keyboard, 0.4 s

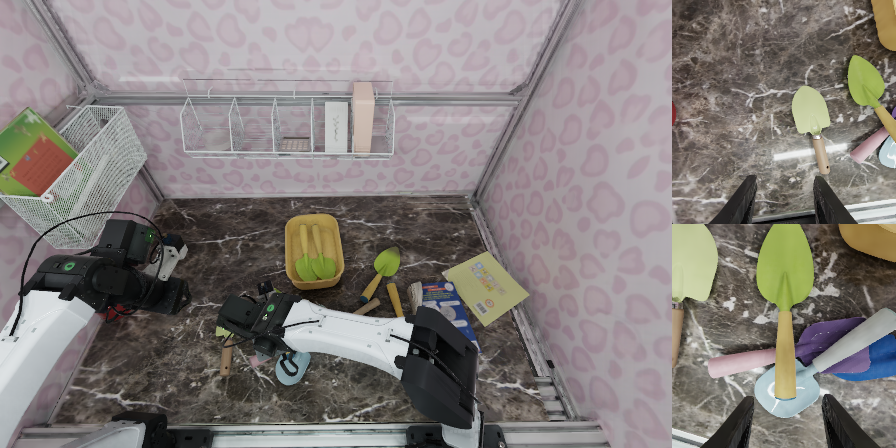R -123 694 242, -9 95 30, 93 -2 36, 50. L -339 597 291, 6 94 33, 99 0 -17, 40. Camera 803, 0 77 64, 100 0 0

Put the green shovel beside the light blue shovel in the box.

R> f35 s4
